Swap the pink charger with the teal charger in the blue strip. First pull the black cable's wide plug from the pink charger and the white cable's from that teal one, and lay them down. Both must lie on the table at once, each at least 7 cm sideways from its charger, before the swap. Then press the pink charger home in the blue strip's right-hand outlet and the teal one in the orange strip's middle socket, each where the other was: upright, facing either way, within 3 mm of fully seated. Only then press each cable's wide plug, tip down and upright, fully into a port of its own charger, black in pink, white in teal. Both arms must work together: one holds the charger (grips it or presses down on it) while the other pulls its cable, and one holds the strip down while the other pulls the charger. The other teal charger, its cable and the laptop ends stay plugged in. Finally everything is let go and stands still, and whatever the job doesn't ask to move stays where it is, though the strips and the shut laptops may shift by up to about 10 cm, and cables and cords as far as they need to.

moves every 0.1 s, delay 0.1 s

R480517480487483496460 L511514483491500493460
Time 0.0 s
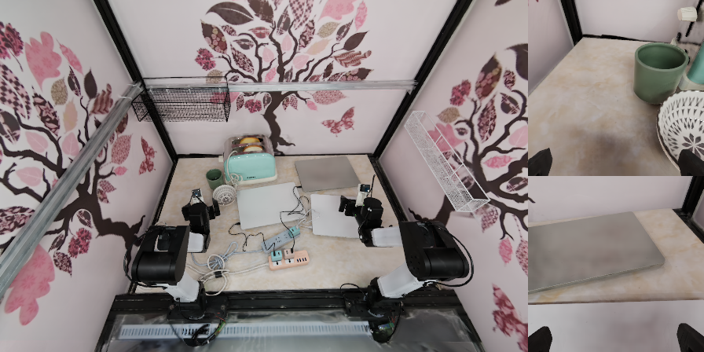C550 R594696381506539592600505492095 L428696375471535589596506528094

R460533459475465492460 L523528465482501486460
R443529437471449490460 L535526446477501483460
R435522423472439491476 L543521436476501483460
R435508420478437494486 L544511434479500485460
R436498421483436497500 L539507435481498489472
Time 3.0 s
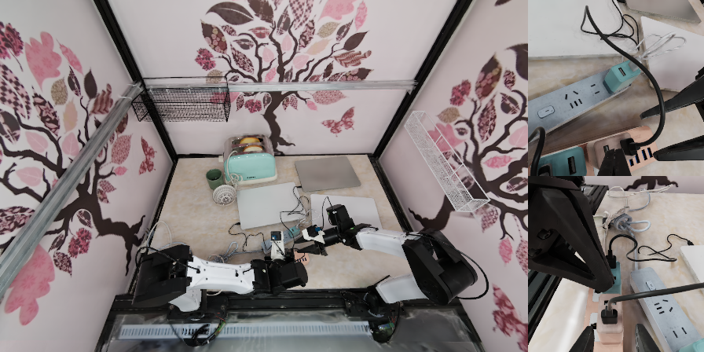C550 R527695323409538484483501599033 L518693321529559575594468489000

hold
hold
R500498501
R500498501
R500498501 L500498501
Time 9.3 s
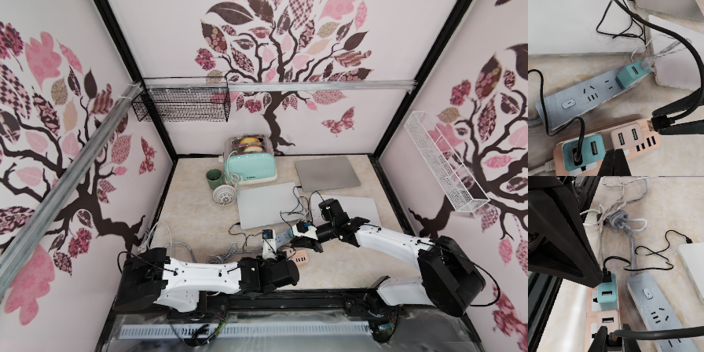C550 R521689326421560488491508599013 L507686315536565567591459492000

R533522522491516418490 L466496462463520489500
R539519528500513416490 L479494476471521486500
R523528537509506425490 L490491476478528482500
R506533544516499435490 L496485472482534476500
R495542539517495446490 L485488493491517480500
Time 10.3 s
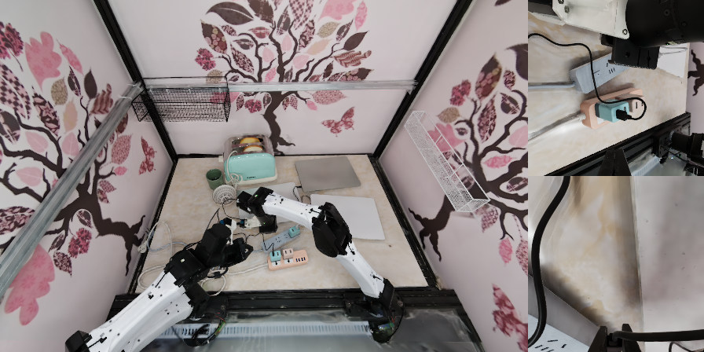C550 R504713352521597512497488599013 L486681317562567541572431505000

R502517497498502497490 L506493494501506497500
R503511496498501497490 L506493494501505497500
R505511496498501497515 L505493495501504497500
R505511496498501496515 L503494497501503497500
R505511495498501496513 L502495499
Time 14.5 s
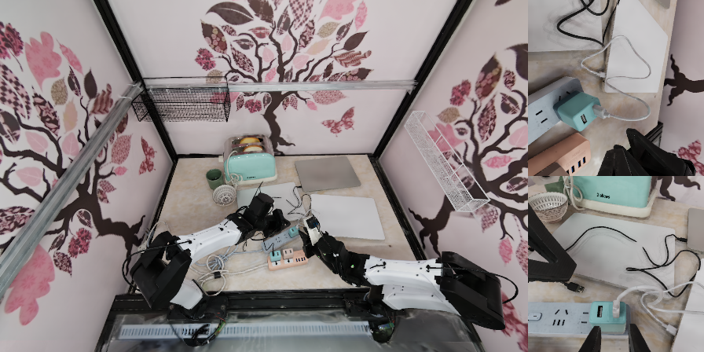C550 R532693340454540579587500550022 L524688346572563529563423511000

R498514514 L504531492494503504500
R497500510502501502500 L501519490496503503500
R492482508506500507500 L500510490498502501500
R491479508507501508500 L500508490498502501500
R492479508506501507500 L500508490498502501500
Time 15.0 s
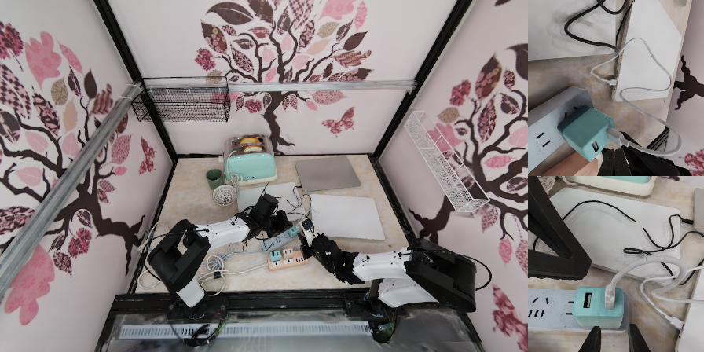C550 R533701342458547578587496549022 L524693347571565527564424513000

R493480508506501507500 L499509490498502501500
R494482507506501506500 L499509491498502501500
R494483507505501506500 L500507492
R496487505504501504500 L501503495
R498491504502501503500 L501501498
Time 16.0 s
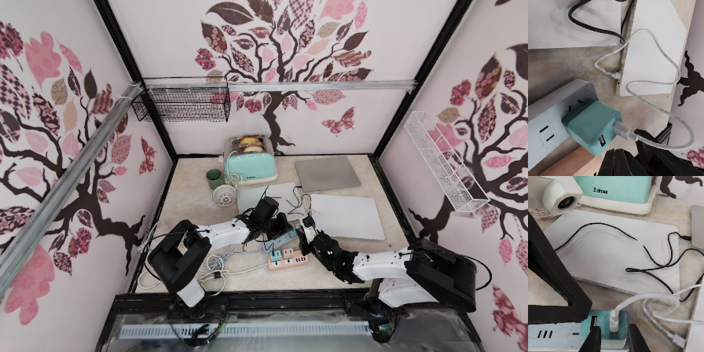C550 R531697344456540580587499549022 L524695344571566524565425513000

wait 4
R498504504499501499500 L501504501500502500500
R495506509498502499500 L503508503501503499500
R494506511 L503512502501503499500
R494507511 L503512501502503499500
R496506505 L502506501
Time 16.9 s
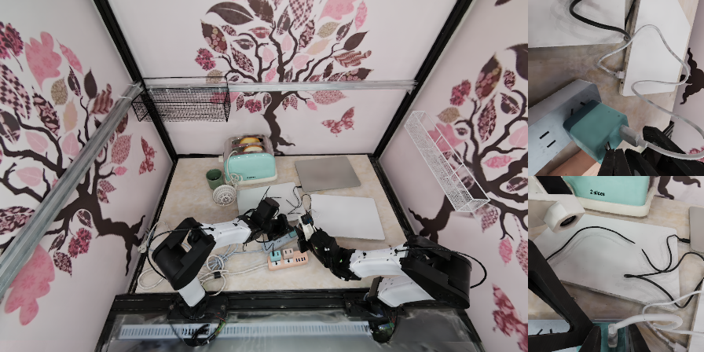C550 R530696347458541581589499546022 L525699344572566522565425512000

R497506502 L502501503
R497505499 L500500502
R497505499
R497505499
R497505499
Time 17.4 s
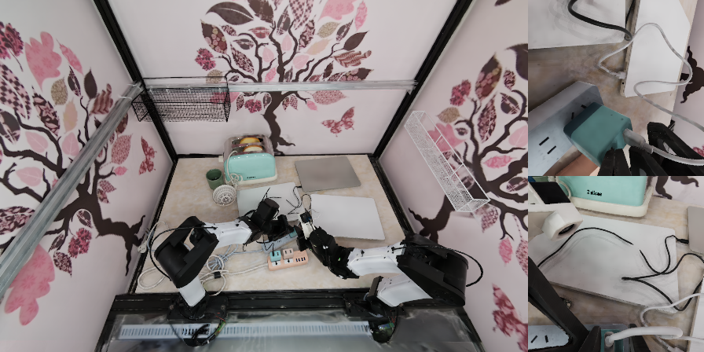C550 R530697348458541581589499546022 L526699344573565522564424511000

R498504499
R498502499
hold
hold
hold
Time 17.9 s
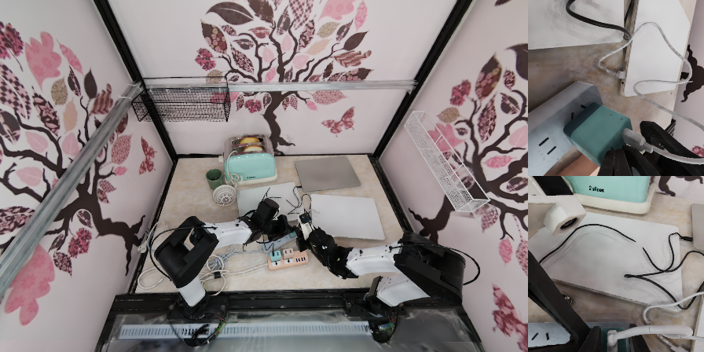C550 R529698347458542580588499547022 L526699344573565522565424509000

hold
R500500500500500500478 L497504499498499502500
R501499500500500500478 L495508497497499503500
R501499500500500500493 L488520491493498508500
R501499500500500500495 L480532486489497513500
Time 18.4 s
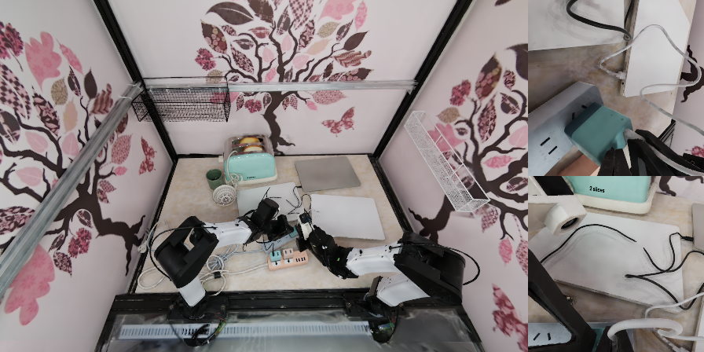C550 R529698347457542580588500547006 L525699344573565522565424509000

R496479506506502507495 L468546477484496520500
R491459512512503514495 L457559469479495526500
R489442515516504520495 L452564464477495529500
R488426518520505526495 L447570459475495532500
R488425517520505525495 L448569459475495531500
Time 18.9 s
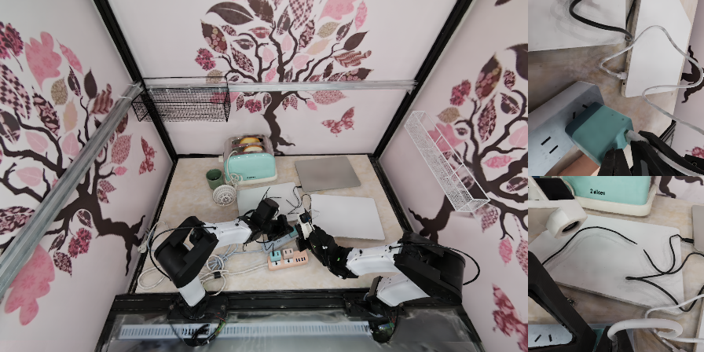C550 R529697348457541581588500547006 L525699344572566522565425510000

R489424517519505524495 L448569459476495531500
R491434514515504519495 L449569458476496530500
R495454508509502511495 L450569457476496530500
R506495497497501496495 L462555466481497523500
R512522491490499485495 L474542476486498516500
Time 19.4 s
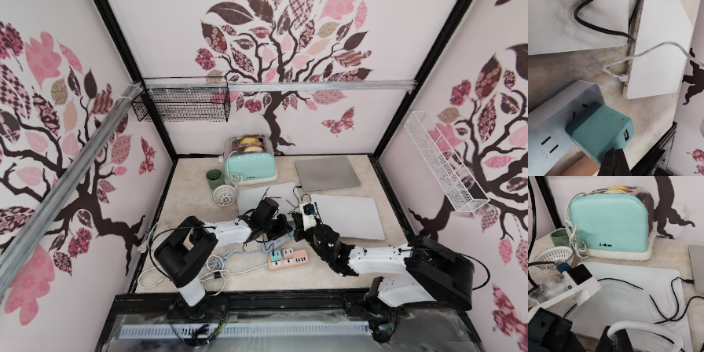C550 R525680351453522586588510546006 L525699345571566523566425511000

R514529488487499482495 L489520486494500507500
R513528487487498482495 L504498497501502498500
R510522490491499487495 L503499497
R507515493494499491495 L502502496
R505508495497499495495 L501502496
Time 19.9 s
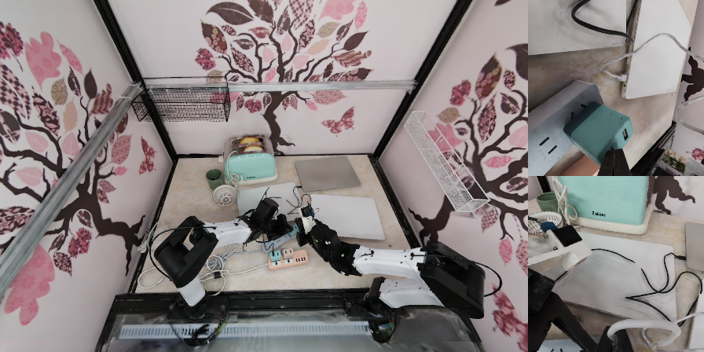C550 R529688348457539581589500546006 L525699345572565523565425510000

R503504497498499497495 L501502496
R502501498 L501502496
R502499498 L501502496
R502498499 L501502497
R501498500 L501502497
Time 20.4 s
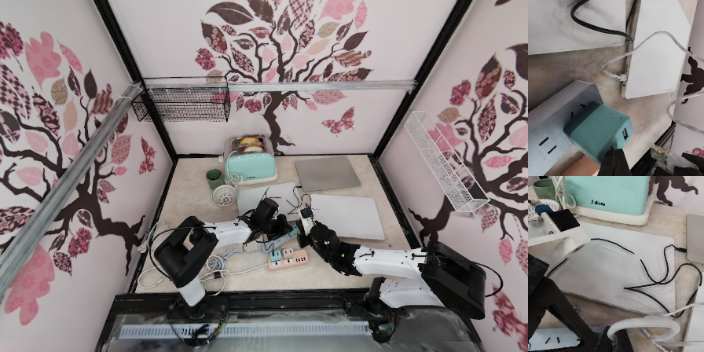C550 R529689347458542580588500547006 L525699345572565523565425510000

L500502498
L500502498
L500502499
L500502499
L500502499
L500502499
L499502499
L499502499
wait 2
R524526483480509493495 L497498497498500502500
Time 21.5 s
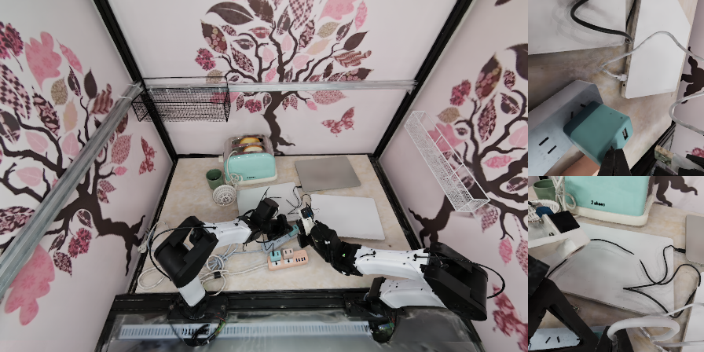C550 R529689347458542580588499547006 L525699345572565523565425510000

R547552466460518485495 L495495494496500504500
R561547457450529486495 L493488494496500505500
R567536453447537487495 L491481493496500506500
R563521455451543488495 L474487487503506515500
R558510457456546489495 L459493483510512523500
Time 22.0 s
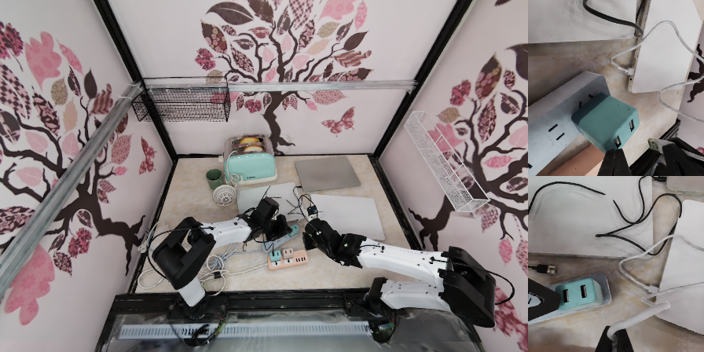C550 R542694340482578561598508518006 L522700341567572517571430513000

R546511462460550492495 L468485492512509515500
R539513464463553496495 L482477502512504505500
R525518472467555506495 L493479508509500499500
R513518479472556515495 L497483510507498498500
R509521483476556520495 L497486509506498498500
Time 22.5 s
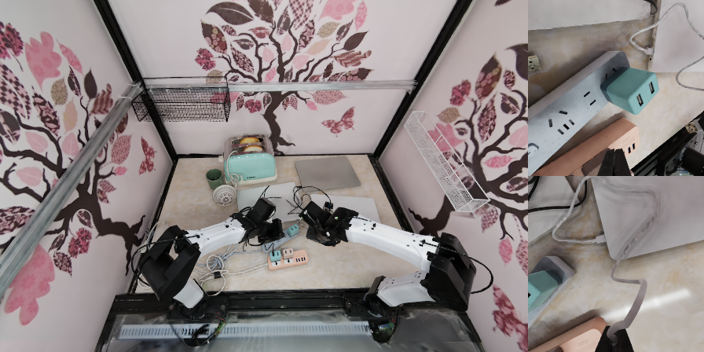C550 R549695335503596529589511455006 L516697337561578516579438501000

R506522485477555523496 L497486509505498498500
R509523483477554522495 L497486509505498498500
R513526480474554520495 L497485509505497498500
R514528480475549518495 L498487508505498498500
R512526483477545518495 L499490506503498498500
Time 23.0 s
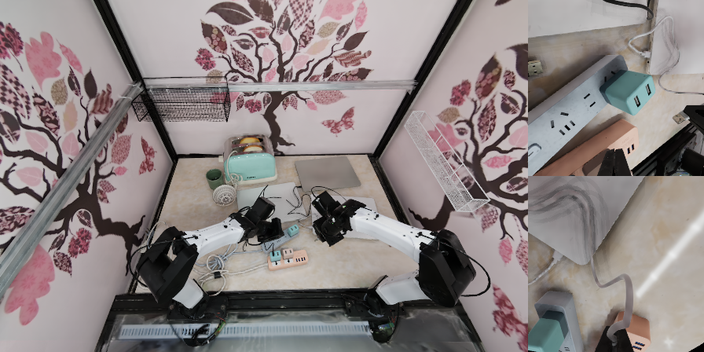C550 R553701335485599509536514408006 L515695338561577520578438500000

R507531492486527516495 L500496504
R504535500494512515496 L501498503
R508535490494504505495 L501499502
R515534477489501497495 L501499502
R513524475489499494495 L502499502
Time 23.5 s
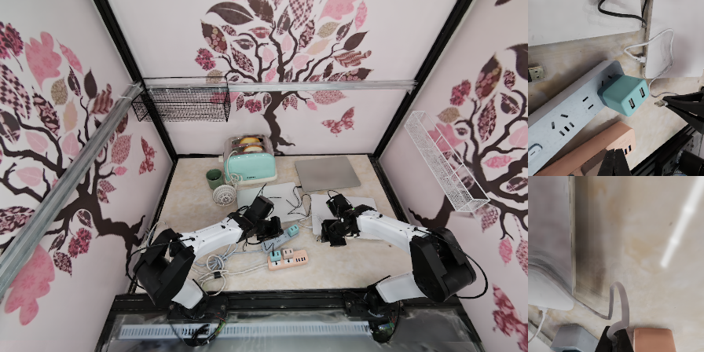C550 R556711336473596505511509401006 L514694339561576521578437500000

R511517478491499495495 L502499501
R509513481493499496517 L502499501
R509512481493499496517
R509512481493500496513
R508511481493500496500
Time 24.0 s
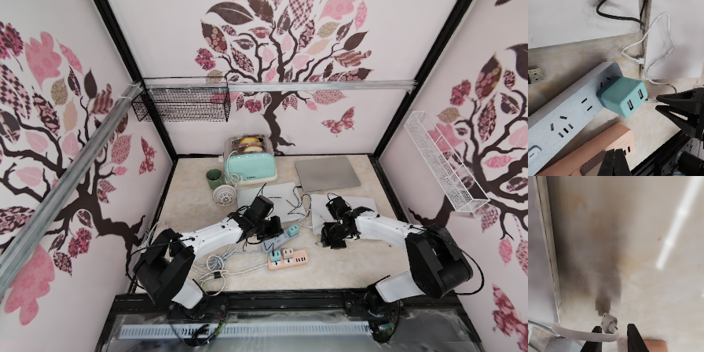C550 R557713334474596503512506401021 L515694340562576521578437500000

R507509484493500497500
R505506488495500497500
R504503492496500498500
R503501495
R502501496
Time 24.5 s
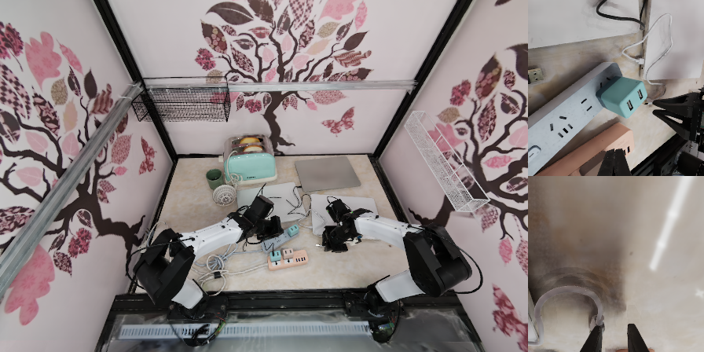C550 R558715331476597499513502401021 L515694340562576521577437500000

R502501496
R502501497
R502501497
hold
hold
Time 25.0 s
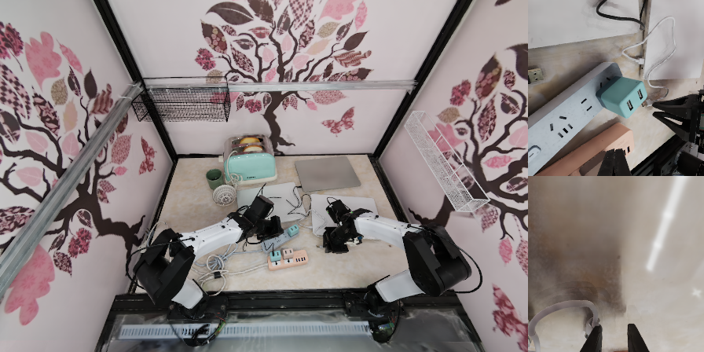C550 R559716330477597496513499401021 L515694340562576521577437500000

R499499503
R499499503
R499499503
R499500503
R499500503
R499499503
R505485489496498497500
R512471475490497495500
R511454488502475494500
R506442508516454496500
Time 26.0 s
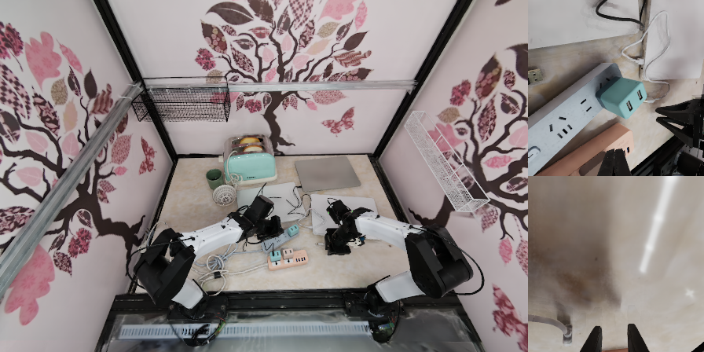C550 R562711326481598491517494402021 L515694340562576521577437500000

R502452521526436495500
R501466523530427493500
R501478520529423488500
R499479524530423485500
R498477524529424484500
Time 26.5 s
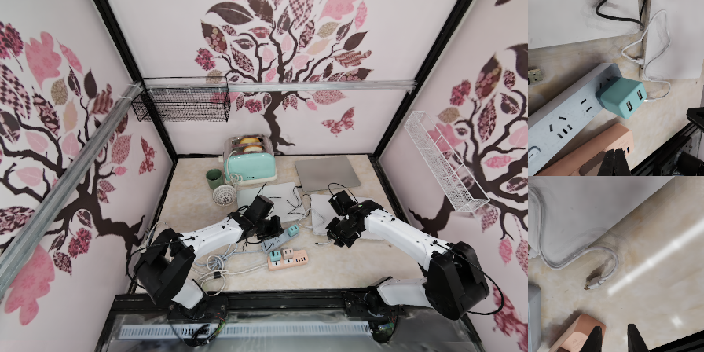C550 R563699333488599510584516448021 L515694340562576521577437500000

R498476523528426482500
R493477518524424485500
R487479513519421488500
R475482509511417499500
R465483506504415509500
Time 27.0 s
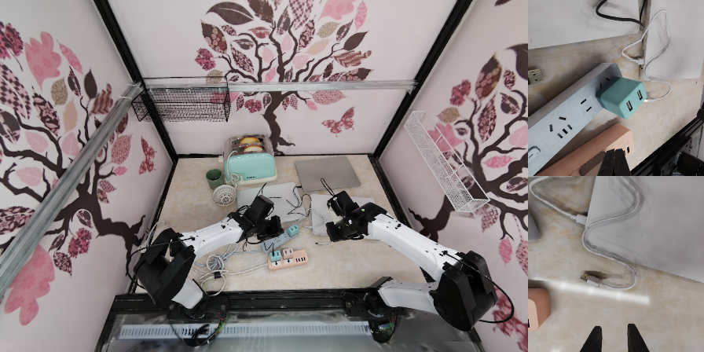C550 R562695335489597521592502539021 L515694340562576521577437500000

R456482509501417522500
R454483509499420531500
R455482513506425538500
R456479517513430544500
R458477519522437549500
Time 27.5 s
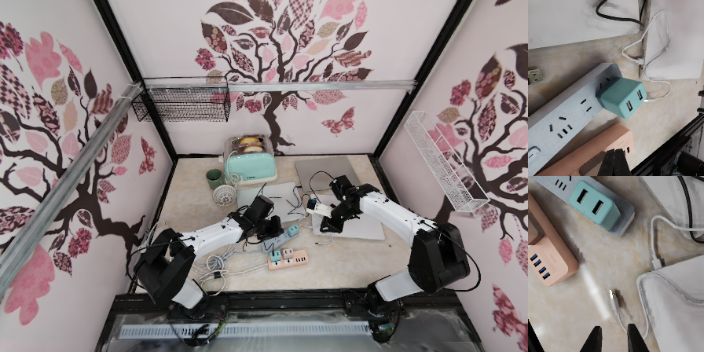C550 R551693343454589493524520595021 L515694340562576521577437500000

R460475521528443553500
R464481517526453554500
R468487513522461554500
R469503508509474542523 L503510509508506504500
R470515505498485530523 L506520518515511508500
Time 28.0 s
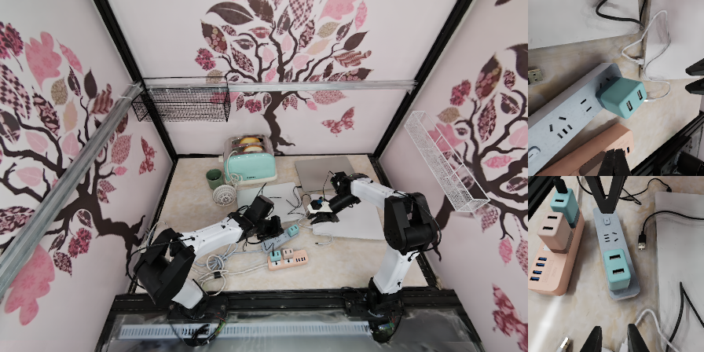C550 R542696351423558473463495593032 L515694340562576521578437499000

R472517497492492515512 L505534512508509508500
R475515491489496505500 L502539503500504507500
R480503491492498502500 L501525498498501503500
R486496497495501503500 L500512498
R492493502496503503500 L499504498
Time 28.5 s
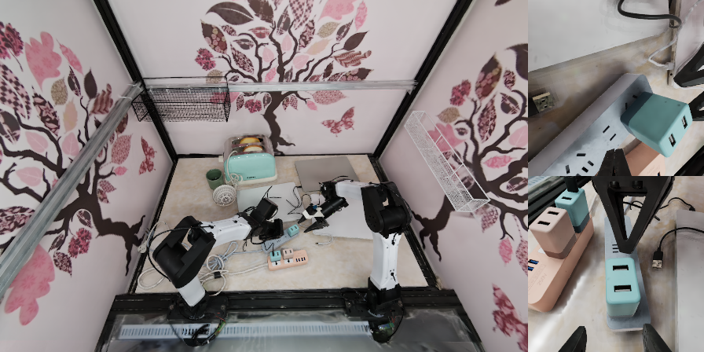C550 R535705348423550461455499589044 L516706343557580520582444493000

R494493502497503504500 L498504497
R495493502496502504500 L498504496
R495493501496502504500 L497505495
R495493501496502503500 L497505495
R496494500497502502500 L497504496
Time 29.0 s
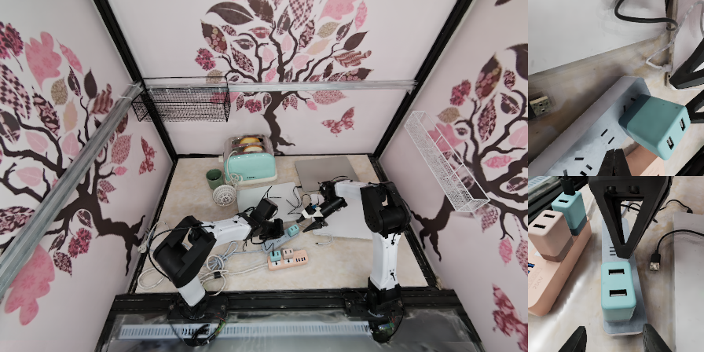C550 R534705349421549462456499590044 L516706343557580520582443493000

R498496500497501501500 L499501498
R499497500
L501498500
hold
R501501499
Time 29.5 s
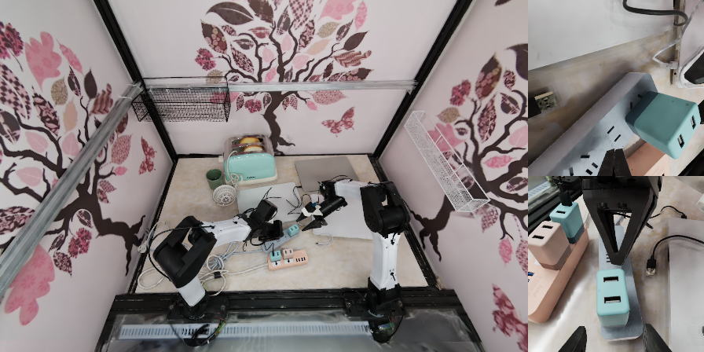C550 R534703349420547462457501590044 L515707342556580520582444493000

R501502499
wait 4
R495504497 L502502502
R489506495501498499500 L504506504502500500500
R484509492501498499500 L503510504
R481510491502497499500 L502515503
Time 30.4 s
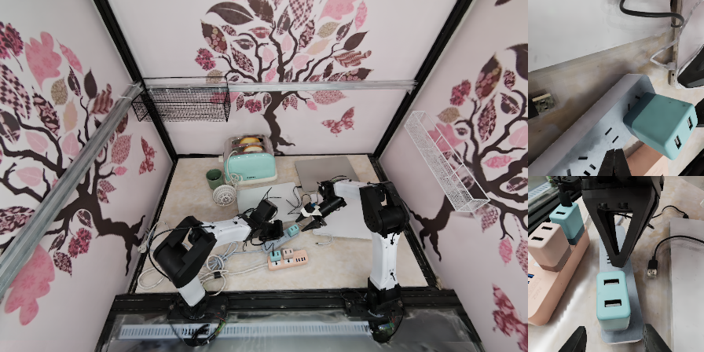C550 R531704348421547461456501590044 L516706343557579522582443492000

R484509492 L500516501
R486505496 L499515500
R491503498 L499510500
R495501500 L499509499
R497499501 L498509499
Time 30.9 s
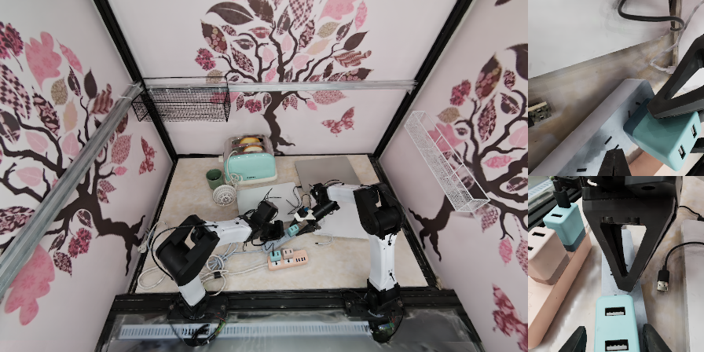C550 R527707346422548459454503589044 L517708344558579522582443491000

R498498501 L498510499
R498498500 L498508499
R498498500 L499506499
R498497500 L499503499
R498496501
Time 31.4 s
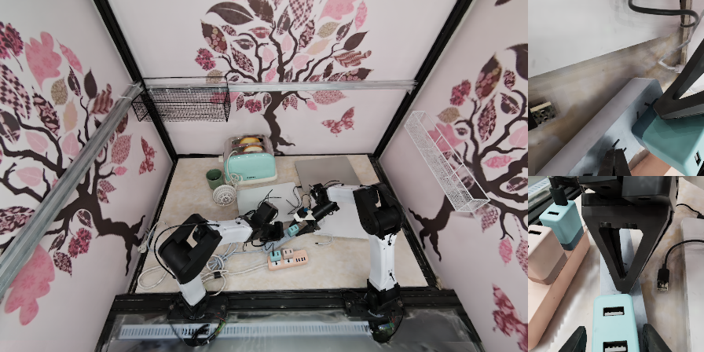C550 R527707346422548459455502589044 L516710343556580521582444492000

R499495501
R499495501
R500496500
hold
hold
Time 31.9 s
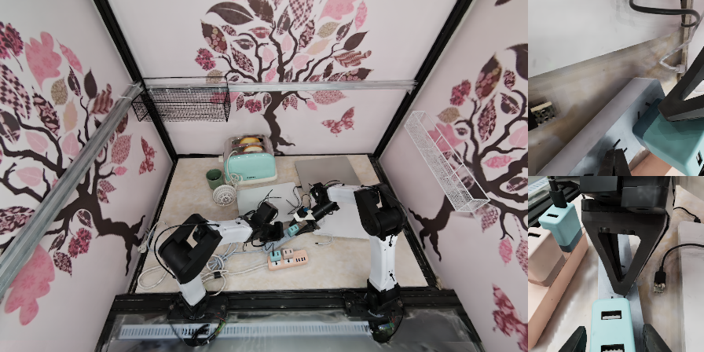C550 R527706346422548460455500589044 L516710343556580521582444492000

hold
hold
R500500500500500500460 L497503498499500501500
R500500500501500500460 L494506496498500503500
R500500500501500500475 L485516490494499508500
R500500501501500500475 L476525483491498513500
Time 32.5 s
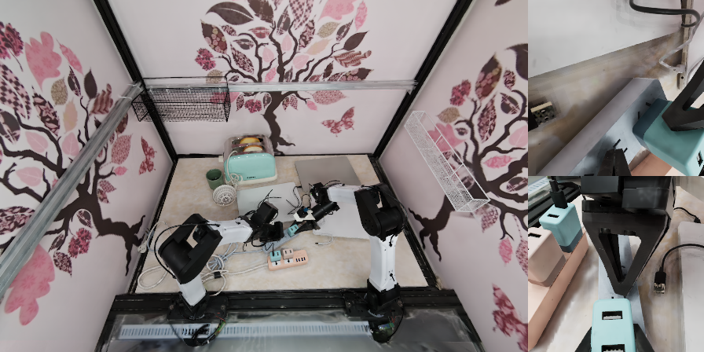C550 R527706346422548461455500589026 L516710343556580521582444492000

R495486501497501507475 L464536474486497520500
R489471500495503514490 L452546465482497526500
R486459501493504519490 L446550460480496529500
R483447501491505524490 L440555455478496531500
R483446501491505523490 L441554456479496530500
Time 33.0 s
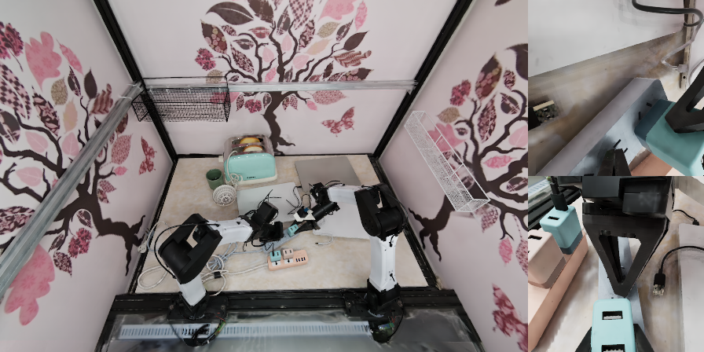C550 R526706346421547461455499589026 L516711343555581521583445493000

R484446501492505522490 L442554456479497530500
R488459501496502515490 L443554456479497529500
R496481501499500504490 L444554457479497529500
R504498502501499494490 L457544467484498522500
R508505502504498488490 L470533477488498515500
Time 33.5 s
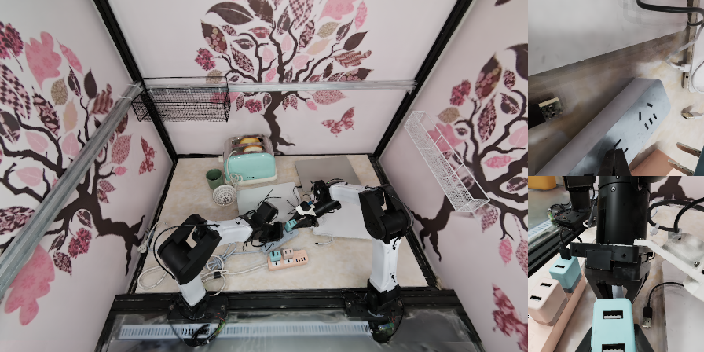C550 R523694345414532461458498591026 L515711343554581521584446493000

R511509503506497485490 L487516489495500506500
R512509504507497484490 L504498502502501497500
R509507504505497488490 L504499502
R506504503503498492490
R504501503502499495490
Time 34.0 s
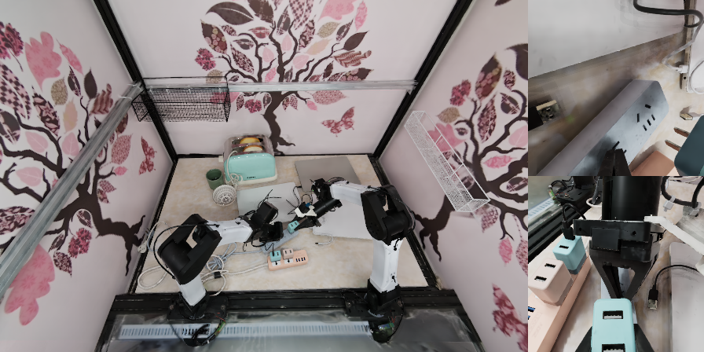C550 R526697345420546461456500590026 L516710343556580522583445492000

R503501502502499497490
R502499503 L500501498
R501499503 L499501498
R501498503 L499501498
R501499502
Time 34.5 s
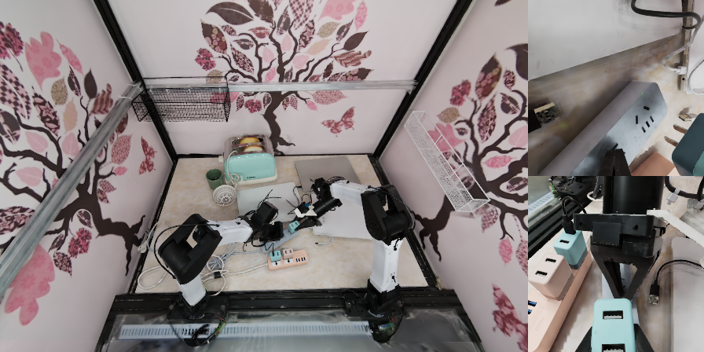C550 R526697346422548461455500589026 L516710344556580522583444492000

L499501498
L499501498
L499501498
L499501498
hold
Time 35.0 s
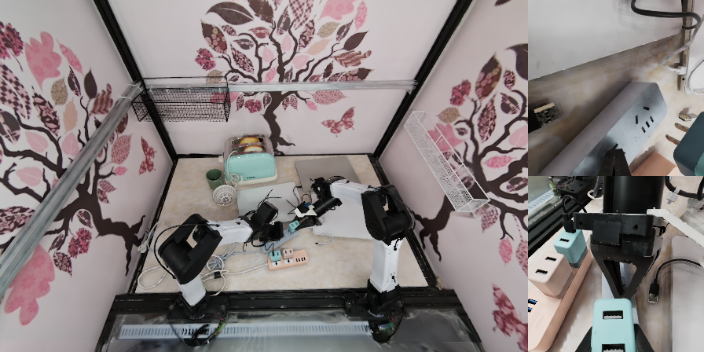C550 R527697346422549460455500589026 L516710344556580522583444492000

R523505493503501482490 L496497496498500502500
R547511485506502464490 L493494494496499504500
R572507471507504445490 L488484488495503507500
R589505461506507432490 L485473483495506509500
R584510463509509429490 L476455475507524513500
R575515466511510429490 L470439471518542515500
